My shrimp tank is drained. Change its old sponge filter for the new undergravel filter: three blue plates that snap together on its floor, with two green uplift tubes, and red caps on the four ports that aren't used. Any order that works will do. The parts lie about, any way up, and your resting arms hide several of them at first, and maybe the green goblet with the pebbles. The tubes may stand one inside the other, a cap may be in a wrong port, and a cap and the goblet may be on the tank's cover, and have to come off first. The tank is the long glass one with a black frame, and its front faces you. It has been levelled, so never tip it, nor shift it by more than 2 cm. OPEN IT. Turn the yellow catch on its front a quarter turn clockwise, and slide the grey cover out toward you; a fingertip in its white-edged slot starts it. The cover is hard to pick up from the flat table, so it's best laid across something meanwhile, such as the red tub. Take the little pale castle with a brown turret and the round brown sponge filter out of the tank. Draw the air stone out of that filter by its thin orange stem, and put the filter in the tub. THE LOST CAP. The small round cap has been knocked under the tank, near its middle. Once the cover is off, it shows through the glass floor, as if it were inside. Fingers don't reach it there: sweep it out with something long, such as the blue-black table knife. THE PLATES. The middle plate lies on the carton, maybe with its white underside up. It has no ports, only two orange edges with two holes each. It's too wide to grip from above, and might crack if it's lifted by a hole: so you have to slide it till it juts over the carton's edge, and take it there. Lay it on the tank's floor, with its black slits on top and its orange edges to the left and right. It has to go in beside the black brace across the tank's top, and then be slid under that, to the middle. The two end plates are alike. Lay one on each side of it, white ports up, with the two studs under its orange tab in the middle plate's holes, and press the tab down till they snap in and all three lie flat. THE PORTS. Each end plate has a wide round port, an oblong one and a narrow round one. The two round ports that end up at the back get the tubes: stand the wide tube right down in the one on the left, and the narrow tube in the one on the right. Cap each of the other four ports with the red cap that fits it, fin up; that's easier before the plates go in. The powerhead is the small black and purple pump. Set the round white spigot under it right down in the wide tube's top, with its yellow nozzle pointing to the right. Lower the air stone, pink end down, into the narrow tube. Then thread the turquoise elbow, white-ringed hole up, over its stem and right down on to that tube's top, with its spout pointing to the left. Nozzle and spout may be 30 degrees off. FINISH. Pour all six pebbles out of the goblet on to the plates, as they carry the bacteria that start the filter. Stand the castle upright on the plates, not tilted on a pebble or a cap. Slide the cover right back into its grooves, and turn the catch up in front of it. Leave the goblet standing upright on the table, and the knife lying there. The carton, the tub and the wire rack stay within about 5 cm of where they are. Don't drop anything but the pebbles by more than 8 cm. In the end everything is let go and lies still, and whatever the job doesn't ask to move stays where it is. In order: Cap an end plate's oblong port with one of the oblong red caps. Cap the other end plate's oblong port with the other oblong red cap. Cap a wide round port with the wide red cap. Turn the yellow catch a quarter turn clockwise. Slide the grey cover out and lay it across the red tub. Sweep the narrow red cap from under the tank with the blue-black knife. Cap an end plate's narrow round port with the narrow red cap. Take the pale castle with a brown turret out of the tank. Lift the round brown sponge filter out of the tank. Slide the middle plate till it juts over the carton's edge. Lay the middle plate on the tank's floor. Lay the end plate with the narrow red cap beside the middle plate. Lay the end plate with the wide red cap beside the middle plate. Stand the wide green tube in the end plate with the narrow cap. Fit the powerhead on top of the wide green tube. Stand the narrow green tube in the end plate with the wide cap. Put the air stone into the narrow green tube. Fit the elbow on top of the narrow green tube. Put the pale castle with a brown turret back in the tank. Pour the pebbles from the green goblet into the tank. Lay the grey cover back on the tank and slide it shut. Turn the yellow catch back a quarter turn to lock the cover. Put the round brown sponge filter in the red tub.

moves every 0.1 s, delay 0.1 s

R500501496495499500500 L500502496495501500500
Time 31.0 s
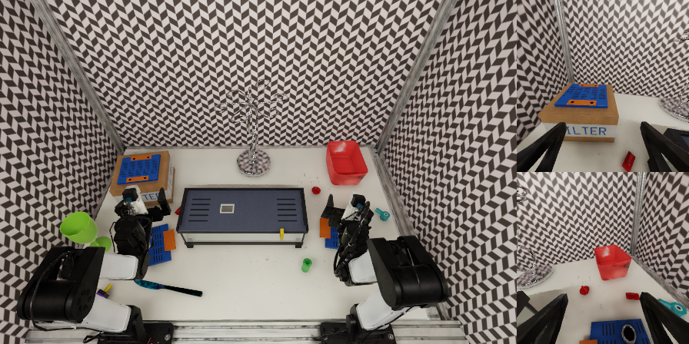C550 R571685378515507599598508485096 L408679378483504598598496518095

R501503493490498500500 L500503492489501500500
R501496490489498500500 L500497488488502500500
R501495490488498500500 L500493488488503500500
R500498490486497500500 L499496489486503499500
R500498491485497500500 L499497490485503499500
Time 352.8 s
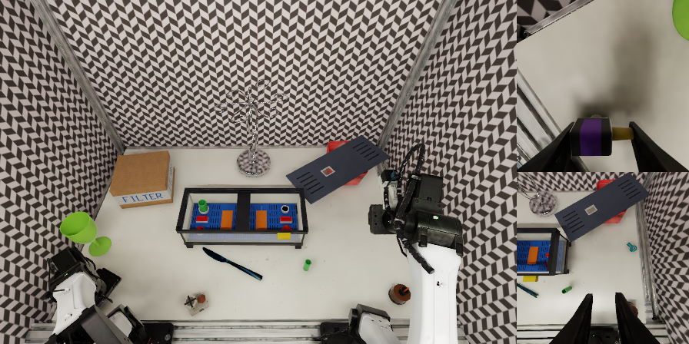C550 R577657345499581558600500501031 L381718308477597510541500591065

L499500500500500500494
L499500499499500500504
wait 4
L502485498499500499500
L505472496498499498500
L518460506498504498500
L531455516498509499500
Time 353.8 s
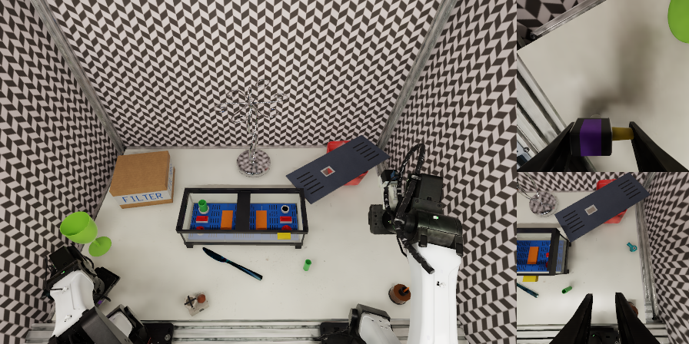C550 R577657345499581558600500501031 L381713308477597509541501591065

L548458525498516497500
L555461527497516497500
L557461527496517497500
L557459529496517498500
L555460530496517499500
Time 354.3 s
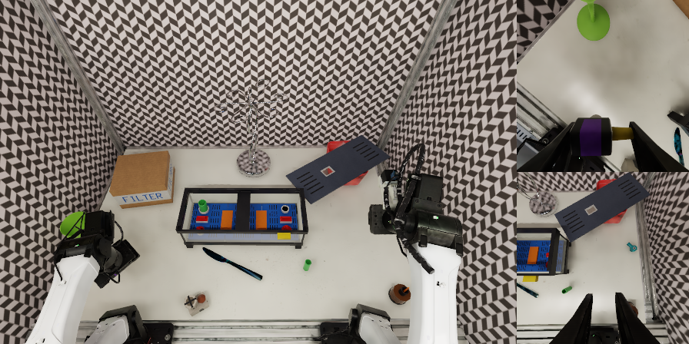C550 R577657345499581558600500501031 L400695325481596518569500573065

L554459531496518500500
L553459532497519501500
L553458533498521501500
L553466538499523501500
L553473543499525501500
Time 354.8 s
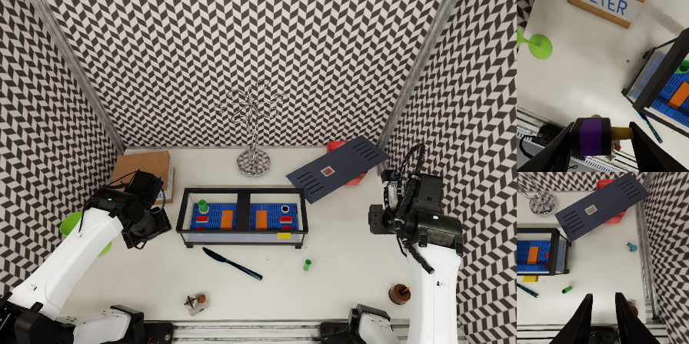C550 R577657345499581558600500501031 L424678343488597522588500547065

L550490551499526502500
L549502557499527502500
L546515559499526501500
L545520561500526499500
L537522550502521498500
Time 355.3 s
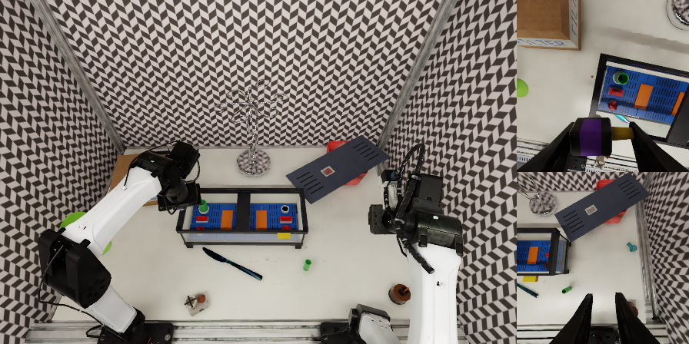C550 R577657345499581558600500501031 L443677367492597524598504519065

L530522539503517497500
L519525520501511497500
L513528510501507498500
L509522503500505498500
L507516499499503498500
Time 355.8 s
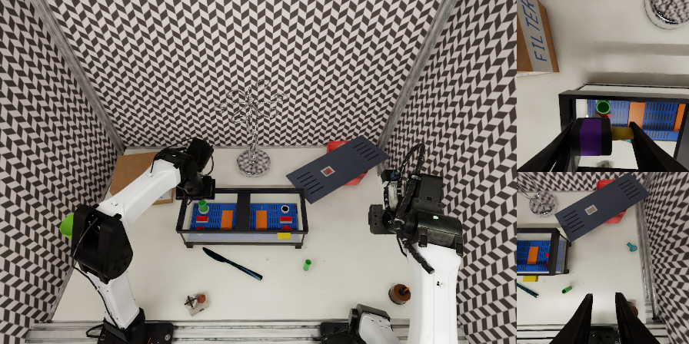C550 R577657345499581558600500501031 L449687379496597525600503505065

L508506501500503498500
L507504500500503498500
L506504498499503498500
L506505497498502498500
L505504497498502499500
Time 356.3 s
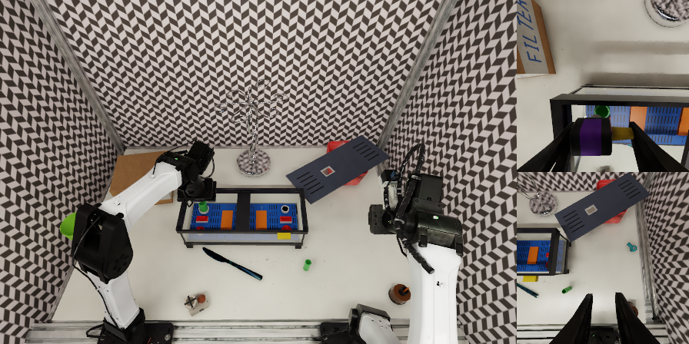C550 R577657345499581558600500501031 L450689379497596526600503503065

L504503498
L502503498
L500502499
hold
hold
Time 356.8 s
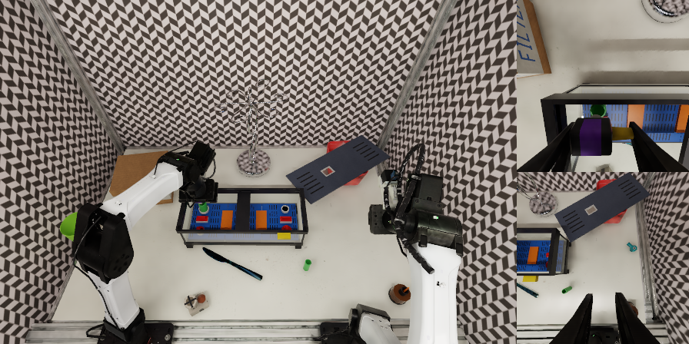C550 R577657345499581558600500501031 L451690379498597525600502502065

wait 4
L498501502502499503500
L497502505504499507500
L498503506506499509500
L498504507508499511500
L499503507508499511500
L498502508508499510500
L498500508507498507500
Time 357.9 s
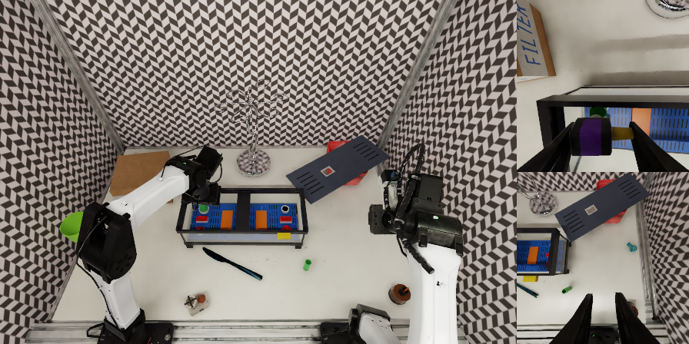C550 R577657345499581558600500501031 L452692379489595529599512499065

L496499507505497505500
L496498506504497503500
L497498505503497502500
L498497505503498501500
L498497504503498501500
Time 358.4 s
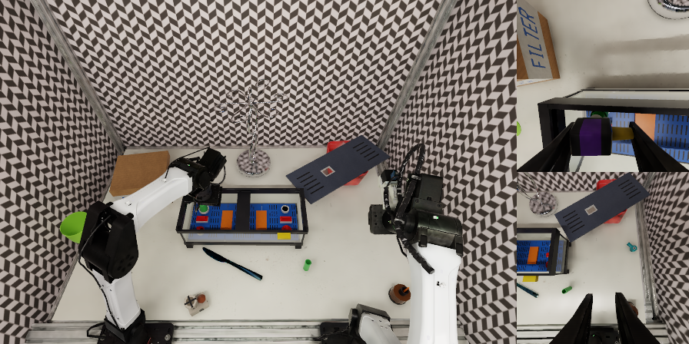C550 R577657345499581558600500501031 L452693380485594532599516500065

L499497504503498501500
L499498503
L500498502
hold
hold
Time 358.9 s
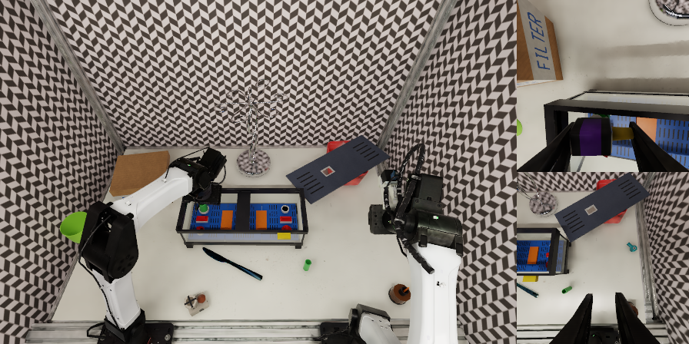C550 R577657345499581558600500501031 L451692381483593534598517502065

L501501500
L501503501
L501505500
L500507499
L499507498
L499506498
